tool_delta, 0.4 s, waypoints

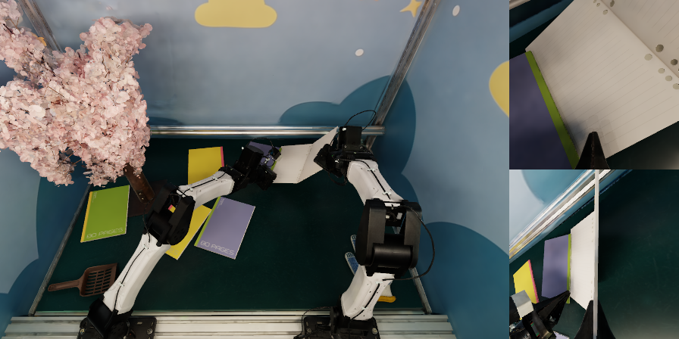R 236 711 623, -19 71 67, 80 51 -32, 2. L 77 835 653, 64 60 48, 62 -2 -79, 0. Camera 885, 0 78 63, 100 -1 0

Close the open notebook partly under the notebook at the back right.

R438543460485492494498 L491519468474501518500
